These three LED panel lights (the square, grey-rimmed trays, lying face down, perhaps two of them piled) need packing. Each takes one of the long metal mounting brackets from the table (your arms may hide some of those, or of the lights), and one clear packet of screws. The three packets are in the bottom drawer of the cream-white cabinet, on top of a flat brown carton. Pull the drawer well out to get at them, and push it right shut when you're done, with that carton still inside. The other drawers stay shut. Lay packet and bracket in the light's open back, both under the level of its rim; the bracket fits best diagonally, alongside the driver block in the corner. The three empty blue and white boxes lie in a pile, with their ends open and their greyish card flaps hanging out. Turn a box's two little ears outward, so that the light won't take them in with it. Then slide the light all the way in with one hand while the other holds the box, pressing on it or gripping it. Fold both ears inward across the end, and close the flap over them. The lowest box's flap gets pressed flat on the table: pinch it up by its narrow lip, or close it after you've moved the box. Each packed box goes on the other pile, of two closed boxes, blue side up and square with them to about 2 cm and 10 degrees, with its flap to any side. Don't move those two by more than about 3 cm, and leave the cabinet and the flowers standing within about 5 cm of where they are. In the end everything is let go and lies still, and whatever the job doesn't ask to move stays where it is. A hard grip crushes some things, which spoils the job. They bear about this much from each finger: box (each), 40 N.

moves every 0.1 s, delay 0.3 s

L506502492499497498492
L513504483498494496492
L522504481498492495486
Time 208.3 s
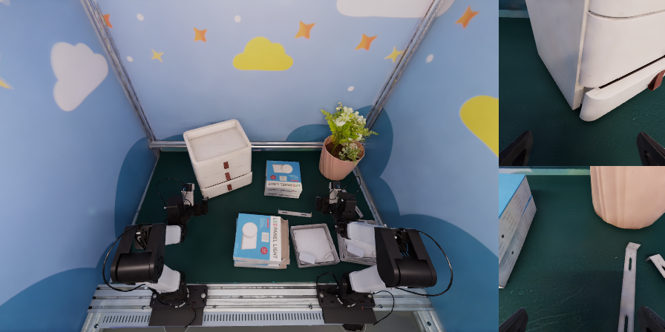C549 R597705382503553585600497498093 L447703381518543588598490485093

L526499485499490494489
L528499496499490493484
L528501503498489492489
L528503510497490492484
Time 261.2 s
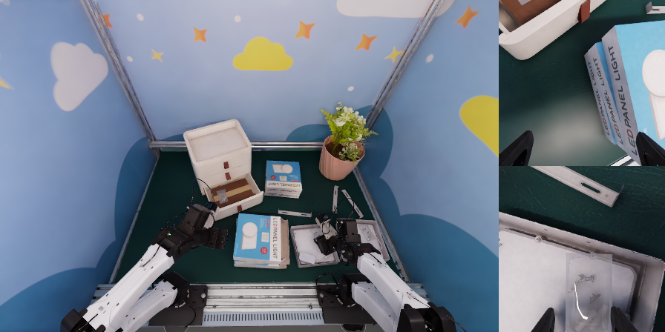C549 R582714339478583551592501539048 L480691332539583540590474466092

R489471491492505502495 L533492509504508498500
R490472495494504502500 L530491507504507498500
R489470494493506503494 L533492508504508497500
R487472489489508503495 L537492508503509497500
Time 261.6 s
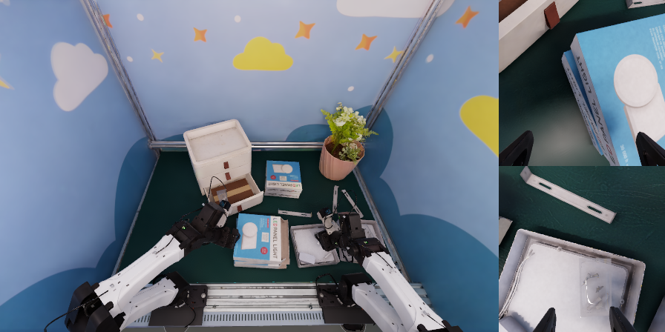C549 R577702338475583550593505538044 L491692334542584535586475456092

R484475486487510504494 L530492508503507497500
R486480486486512505495 L520492506503505497500
R491488484485515504494 L508491504503502497500
R491490484485515504495 L506492502503502498500
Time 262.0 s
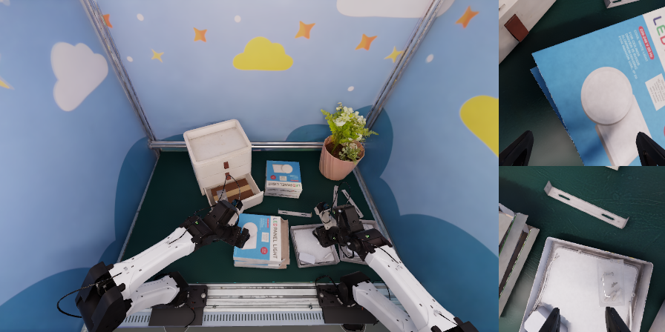C549 R572694337473585545593511535038 L499693335545584532583475450092

R481488485485515505494 L505492502503502498500
R472487486484515507494 L505492502503502498500
R466490484482513507494 L505493502502501498500
R466493483481513507494 L503495501
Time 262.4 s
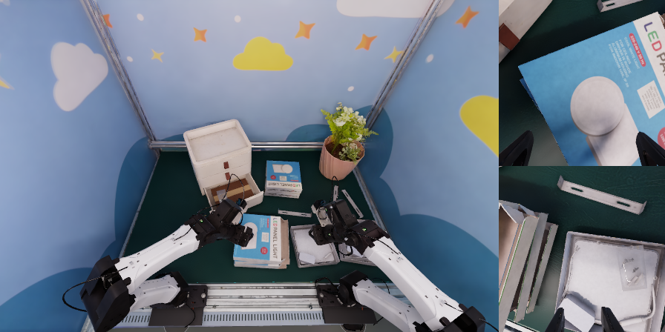C549 R566691333473590535595520522030 L500692336546583532582475449092

R467495481482512507494 L502497500
R471493482484510507494
R475492485486509506494
R484492491490507505494
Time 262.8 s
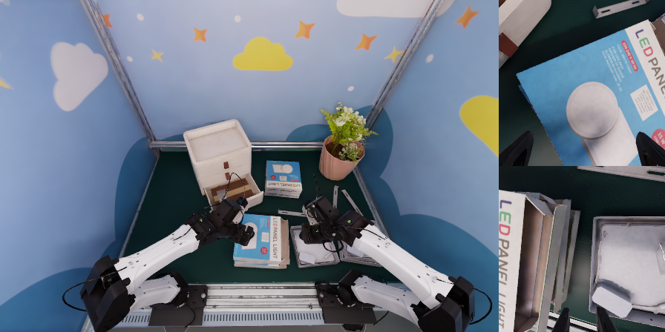C549 R553691328471594519596528508020 L501691336547582533581474448092

R487493491491505504494
R488493492492504504495
R487493492493503503495
R488493493494503503495
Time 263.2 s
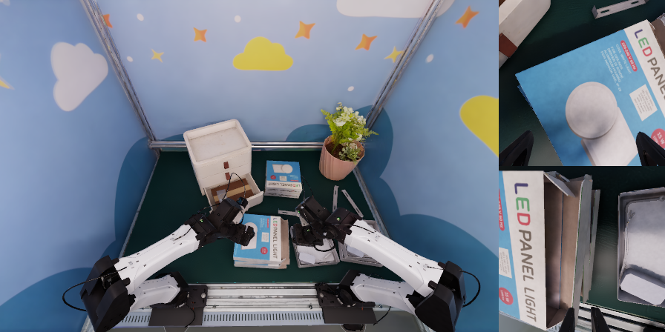C549 R548691325468594512595532500013 L501691336547582533581474448092

R489492494494503503495
R489492495495503503500
R489492495495502503500
R490493495495502503500
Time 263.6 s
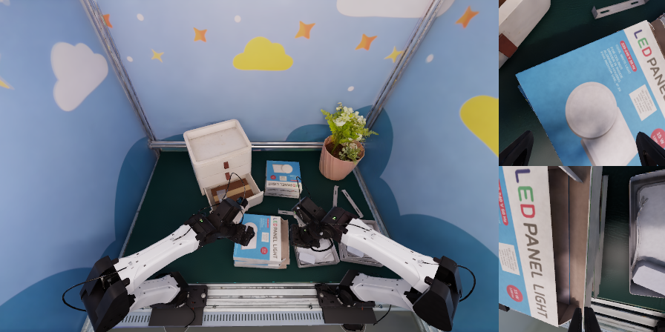C549 R545691323467594508594534495000 L501690336547582533581474448092

R492492498497501503500
R494492499
R495492500
R496492500
